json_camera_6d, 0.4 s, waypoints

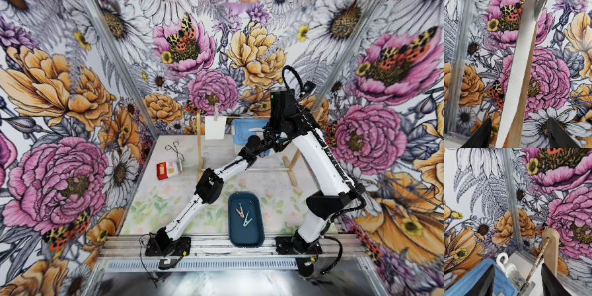R 327 -170 569, 73 -42 53, 66 64 -40, 50. L 328 -59 683, 92 -37 -14, 13 61 -78, 61. Camera 795, 0 -65 -76
{"right": {"position": [0.327, -0.170, 0.569], "rotation": [0.172, -0.644, -0.746, 0.658, 0.639, -0.400], "gripper": 0.050}, "left": {"position": [0.328, -0.059, 0.683], "rotation": [-0.375, -0.702, -0.606, 0.125, 0.609, -0.783], "gripper": 0.061}}

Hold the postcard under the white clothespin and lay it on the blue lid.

{"right": {"position": [0.327, -0.168, 0.574], "rotation": [0.161, -0.655, -0.738, 0.653, 0.632, -0.418], "gripper": 0.039}, "left": {"position": [0.329, -0.059, 0.683], "rotation": [-0.371, -0.701, -0.610, 0.125, 0.613, -0.780], "gripper": 0.049}}
